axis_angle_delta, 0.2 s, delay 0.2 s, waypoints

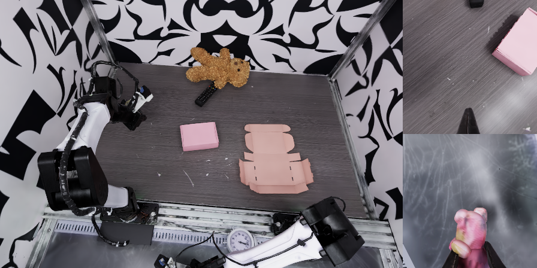R -196 82 80, -14 32 -94, 89 -37 -26, 28. L 319 293 148, 42 -38 -83, -65 -76 2, 0. Camera -120 46 840, 49 3 -87, 8 -100 1

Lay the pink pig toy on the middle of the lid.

right position: 7.7 -2.3 4.1; rotation: 0.02 0.03 -1.00 11.5; gripper: 0.4
left position: 0.0 0.0 0.0; rotation: -0.49 0.03 -0.87 0.6
